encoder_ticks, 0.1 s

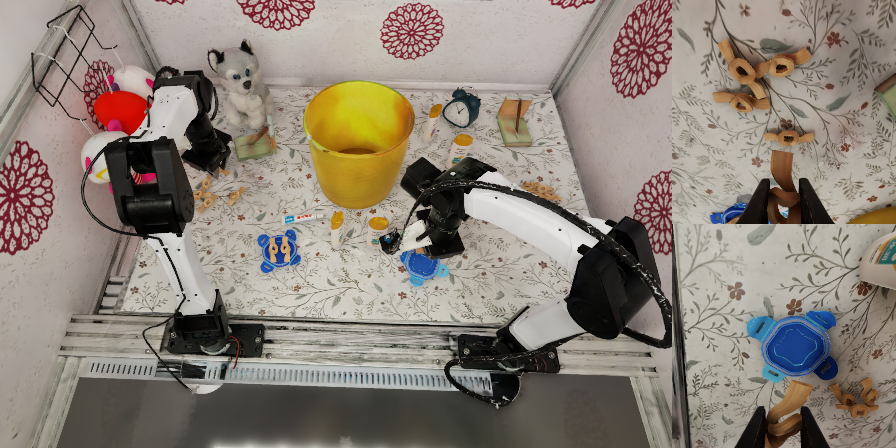R joints 41 86 65 -72 0 -63, 183 -140 106, 0 -1 -100, 97 26 -1, 21. L joints 6 112 94 -72 0 -57, 367 350 105, 0 0 -100, 90 -44 0, 19. Camera -190 34 873, 49 3 -87, 5 -100 -1
2512,3030,2786,1233,2044,1331,21,2121,3325,3117,1224,2051,1396,19

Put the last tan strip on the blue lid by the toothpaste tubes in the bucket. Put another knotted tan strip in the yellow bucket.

2511,3026,2790,1233,2042,1337,9,2121,3325,3117,1224,2053,1396,11
